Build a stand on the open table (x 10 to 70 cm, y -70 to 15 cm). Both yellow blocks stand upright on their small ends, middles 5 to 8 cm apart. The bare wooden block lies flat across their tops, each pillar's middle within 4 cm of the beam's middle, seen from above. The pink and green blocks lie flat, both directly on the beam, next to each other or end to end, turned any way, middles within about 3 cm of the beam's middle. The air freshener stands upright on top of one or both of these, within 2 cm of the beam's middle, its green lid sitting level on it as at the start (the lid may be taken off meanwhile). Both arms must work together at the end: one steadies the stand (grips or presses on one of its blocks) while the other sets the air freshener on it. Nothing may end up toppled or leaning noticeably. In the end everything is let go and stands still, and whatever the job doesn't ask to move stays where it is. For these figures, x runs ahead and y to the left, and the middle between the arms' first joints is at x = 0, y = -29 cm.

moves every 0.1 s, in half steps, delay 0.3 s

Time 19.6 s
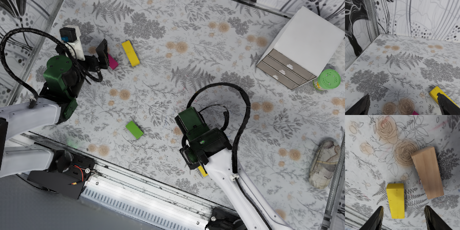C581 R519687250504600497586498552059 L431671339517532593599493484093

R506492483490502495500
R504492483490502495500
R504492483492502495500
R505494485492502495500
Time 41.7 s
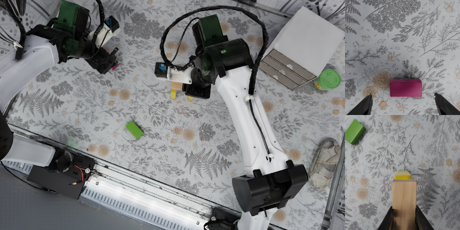C581 R507666299465594506512498599029 L442682333526593526570501428086

L496508495494496500500
hold
hold
hold
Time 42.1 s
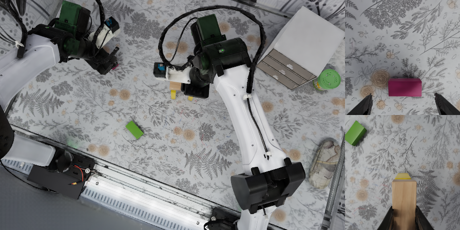C581 R506666299464593505511499599029 L441684332525594524571499429086

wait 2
R500512500 L503514501502502499500
R499524498 L502528499502504499500
R499526498 L502532499
R499526496 L502538495
R500514500 L502536493
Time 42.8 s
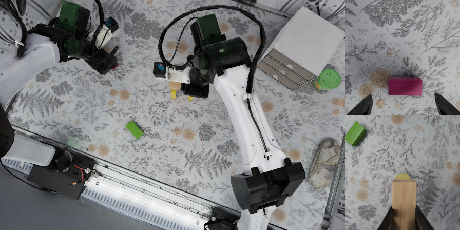C581 R506667299464593505510499599028 L441684332525594524572499430086

R501512502 L502532495500504500500
R502510499 L502532493
R502508499 L502528495
R502508499 L502530493
